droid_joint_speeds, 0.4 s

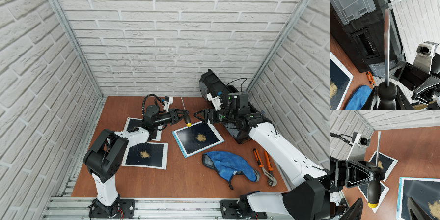R joints 14 82 72 -29 -37 14, 363 -110 260, 46 73 -51, 48 -69 -55, 65. L joints -28 108 61 49 44 -71, 388 -44 236, 29 -96 3, -34 -8 94, 25. Camera -53 65 800, 64 0 -77, 1 -100 1

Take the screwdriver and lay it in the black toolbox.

[0.00, -0.01, -0.01, 0.03, 0.02, 0.03, 0.32, 0.00, -0.01, 0.00, -0.01, -0.02, 0.01, 0.78]
